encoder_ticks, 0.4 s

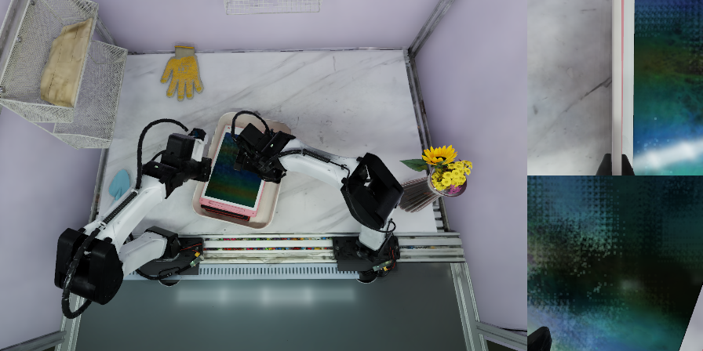R joints 52 110 78 -41 -7 68, 240 44 56, 7 31 -95, -24 -92 -32, 96. L joints -19 69 36 -29 6 -7, 256 197 68, 40 -26 -88, -26 -95 16, 4. Camera -45 4 911, 30 1 -95, -1 -100 -1
2637,3299,2940,1582,1966,2818,96,1837,2831,2456,1717,2116,1964,4

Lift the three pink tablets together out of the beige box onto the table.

2618,3172,2859,1745,1880,2817,95,1837,2850,2441,1736,2119,1965,0
